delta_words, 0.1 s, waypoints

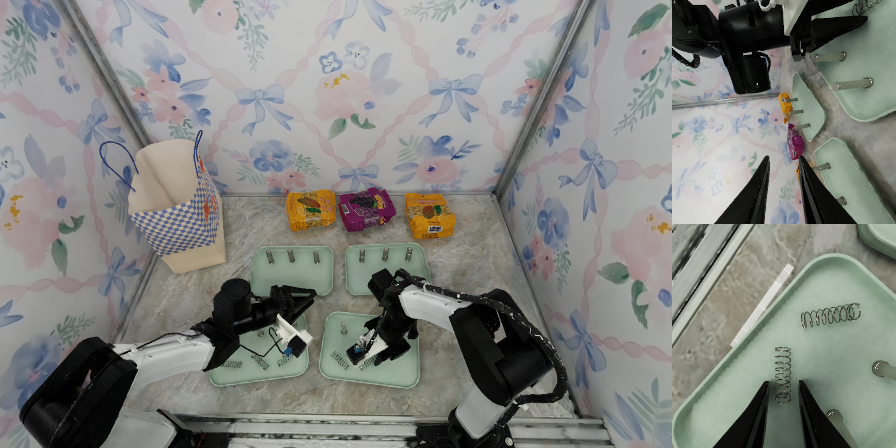R 66 858 293, -34 91 -25, -57 1 82, 31. L -87 726 385, 86 25 45, -25 97 -8, 30. Camera 878, -3 76 64, 100 3 0

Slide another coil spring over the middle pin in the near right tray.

R right 0 tipaway 0 close 31 L up 1 tipaway 0 open 1
